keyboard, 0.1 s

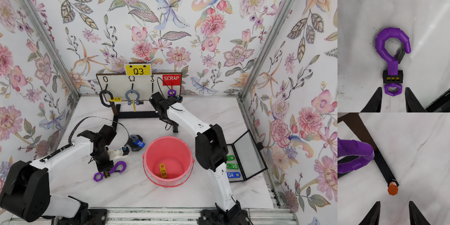R 37 740 568, 27 85 46, 88 -2 -47, 41. L -284 808 338, -2 100 0, 46 1 -89, 35. Camera 880, 1 77 64, 100 -1 0

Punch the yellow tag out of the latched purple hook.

R> x1
